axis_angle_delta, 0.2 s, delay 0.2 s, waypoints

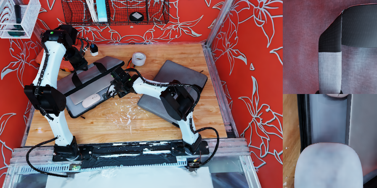R 349 83 63, 38 44 -82, 69 45 56, 57. L 395 231 210, 14 -18 -97, -84 -55 -1, 18. Camera -155 -31 916, 48 -3 -88, -5 -100 1

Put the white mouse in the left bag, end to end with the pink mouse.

right position: -0.1 0.0 0.4; rotation: 0.88 -0.40 0.27 0.6; gripper: 5.3
left position: 0.0 0.0 -0.1; rotation: 0.07 0.94 0.33 0.1; gripper: 0.0
